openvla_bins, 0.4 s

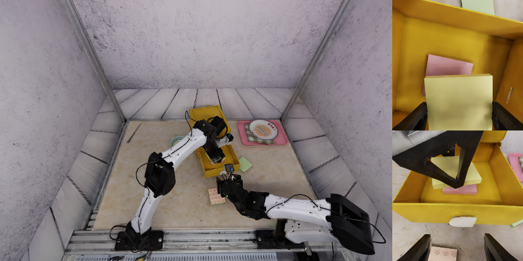R 137 226 809, -22 -30 93, 97 -20 16, 63. L 98 126 866, 28 55 79, 44 66 -61, 74. Camera 884, 0 -66 -75

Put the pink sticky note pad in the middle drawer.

128 128 128 127 128 128 183 127 143 142 127 128 130 147
